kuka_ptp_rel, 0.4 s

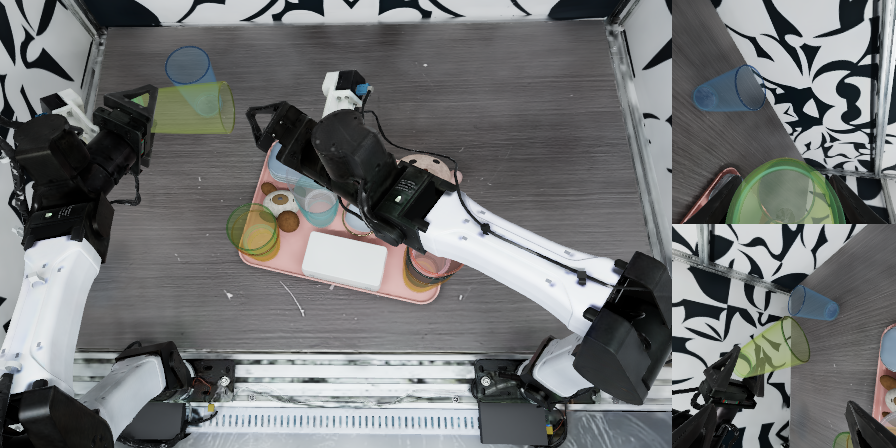R joints 53 97 77 -1 5 70, 337 105 280, 64 68 -35, 5 -49 -87, 89. L joints 11 68 47 0 25 -63, 391 306 251, 90 -26 -35, 24 -37 90, 63. Camera 2 1 873, 31 3 -95, 0 -100 -3

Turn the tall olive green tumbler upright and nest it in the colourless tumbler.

R: PTP_REL {A1 -5.93, A2 -1.84, A3 -5.50, A4 5.46, A5 -4.84, A6 8.21}
R: GRIP(90.0)
L: PTP_REL {A1 -13.51, A2 -0.93, A3 -5.03, A4 10.62, A5 -13.83, A6 -17.84}
L: GRIP(56.2)
